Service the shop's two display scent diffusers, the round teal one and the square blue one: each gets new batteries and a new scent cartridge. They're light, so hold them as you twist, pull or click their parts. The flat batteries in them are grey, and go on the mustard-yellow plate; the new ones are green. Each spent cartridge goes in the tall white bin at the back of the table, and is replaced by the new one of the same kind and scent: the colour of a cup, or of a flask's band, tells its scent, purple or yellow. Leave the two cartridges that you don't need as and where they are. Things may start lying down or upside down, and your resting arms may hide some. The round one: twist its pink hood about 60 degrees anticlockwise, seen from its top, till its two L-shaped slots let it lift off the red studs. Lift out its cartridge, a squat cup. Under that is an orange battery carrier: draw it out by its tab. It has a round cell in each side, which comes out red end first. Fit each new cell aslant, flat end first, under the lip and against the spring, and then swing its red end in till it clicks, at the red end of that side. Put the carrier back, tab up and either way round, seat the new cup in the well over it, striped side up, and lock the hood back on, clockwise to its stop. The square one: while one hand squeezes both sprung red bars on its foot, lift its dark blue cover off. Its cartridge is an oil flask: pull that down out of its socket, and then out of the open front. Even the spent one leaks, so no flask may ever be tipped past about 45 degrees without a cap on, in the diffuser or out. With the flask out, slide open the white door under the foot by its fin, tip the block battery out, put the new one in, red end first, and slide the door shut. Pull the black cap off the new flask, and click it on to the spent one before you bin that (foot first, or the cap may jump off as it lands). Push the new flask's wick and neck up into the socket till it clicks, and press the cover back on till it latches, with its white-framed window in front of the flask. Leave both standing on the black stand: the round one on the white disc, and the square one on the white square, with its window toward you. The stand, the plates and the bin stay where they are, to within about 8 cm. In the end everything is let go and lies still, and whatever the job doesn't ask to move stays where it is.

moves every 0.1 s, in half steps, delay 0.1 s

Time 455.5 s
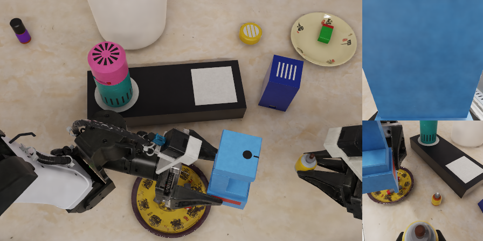C566 R547643299421548537545504589027 L517646293597502475475497403064

R547536555511522506490 L420486476505502497490
R546534557511522506490 L423484472506504496490
R550536559511524506490 L421490470506504496490
R551534561511526506490 L422496468503506497490
R553532562511526504490 L422498468503506499490
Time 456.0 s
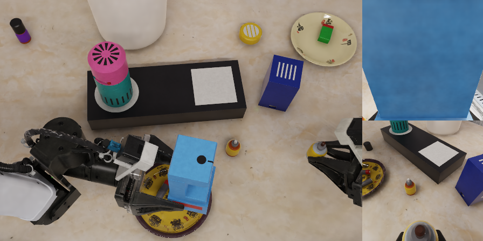C566 R558656309428547551559503581027 L501646290597502477477497403064

R553534564511526504490 L447494474503506499490
R556534567511526504490 L471494478503506499490
R558536566510528501490 L487500481
R562534567510530501490 L490506484
R564534567511530499490 L492506487
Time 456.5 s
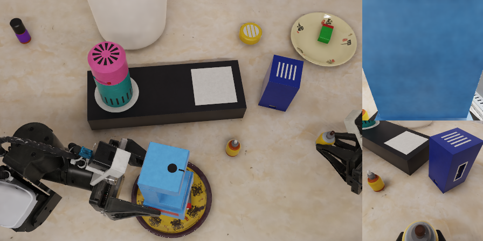C566 R567666319436545562571505570027 L494644288597501476476500403064

R562532567511528497490 L491506489
R552518553511522497490 L494504492
R546510547512520496490 L495502496
R541506541509518497490
R536512537507516498490
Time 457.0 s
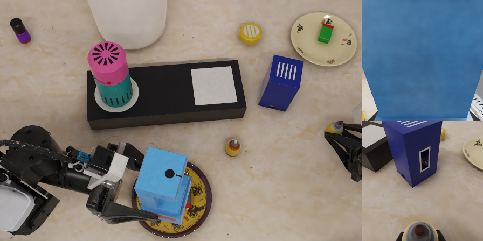C566 R575674328445543571580503560027 L493645286597501474475499403064

R532512531504514499490
R530508529507514498490
R527502526507512498490
R526502523507510498490
R523502518504510499490
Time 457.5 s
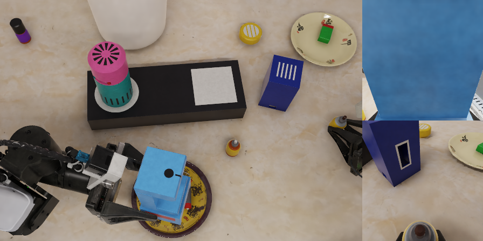C566 R579677332450543575584502555027 L493645286597501475475499403064

R523504518503510499490
R523504518503508499490
R518500516503506499490
R516498514504506499490
R515492513504504499490
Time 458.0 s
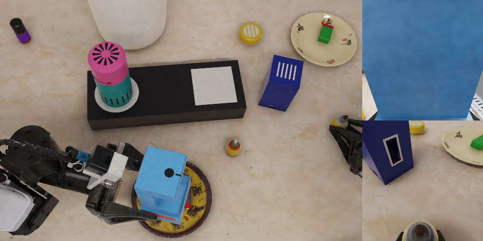C566 R581679333453543577586502552027 L493645286597501475475498403064

R513492513
R511494510
R511494510
R511494510
R508496507
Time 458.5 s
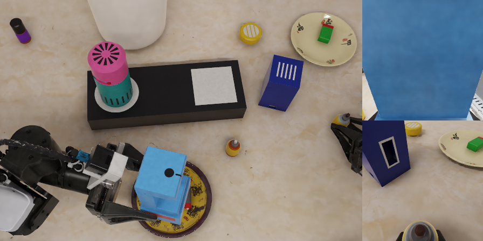C566 R582679334453542578586502551027 L493645286597501475475498403064

R505498504
hold
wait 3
R498508499
R498516499
R498520499
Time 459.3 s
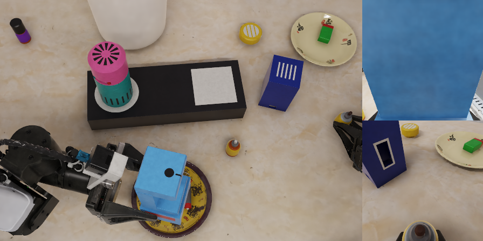C566 R583679335454542578587501550027 L493645286597501475475498403064

R497516501
R499512502
R499512502
R498514499
R498508499
